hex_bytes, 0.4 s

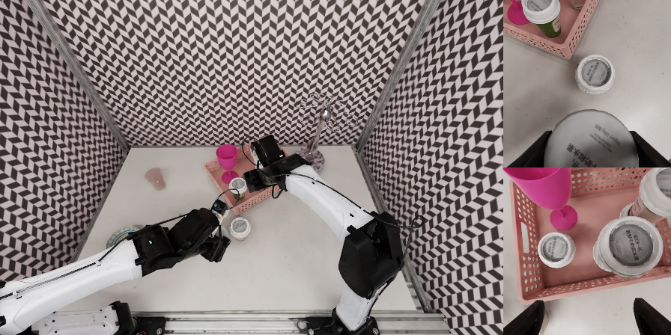R 24 614 460, -23 83 51, 92 0 40, 84. L -107 640 266, 33 80 49, 84 -1 -55, 67. Camera 793, -1 77 64, 100 1 0

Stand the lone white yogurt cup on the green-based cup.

67568079E8017FF7F81A97355F277489E80371E504
